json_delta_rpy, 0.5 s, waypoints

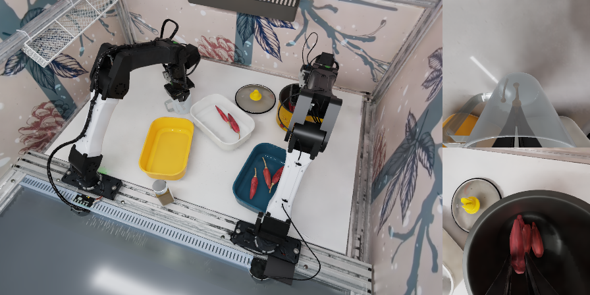R 505 -282 101, 37 25 -90, 27 -95 -15, 21. L 420 156 43, -2 0 -100, 80 -60 -2, 4. Camera -252 -246 842, 53 18 -83, 33 -94 0

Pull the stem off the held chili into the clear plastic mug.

{"right": {"position": {"x": -0.5, "y": 0.2, "z": 1.7}, "rotation": {"roll": 0.2, "pitch": -0.2, "yaw": 0.0}, "grip": 0.20}, "left": {"position": {"x": -0.5, "y": -0.3, "z": 1.3}, "grip": 0.01}}
